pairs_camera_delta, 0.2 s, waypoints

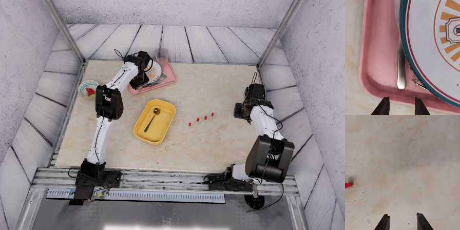R 341 -8 958, 8 9 99, 98 19 -10, 29. L -194 -166 1120, -14 30 94, 84 -47 27, 26. Camera 951, 1 -48 -87

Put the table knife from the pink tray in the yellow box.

R: position x=+0 y=-1 z=-2 rotation rx=+0.5 ry=+0.1 rz=+0.0 grip=+1 | L: position x=+1 y=+0 z=-2 rotation rx=+0.1 ry=+0.2 rz=+0.1 grip=+1
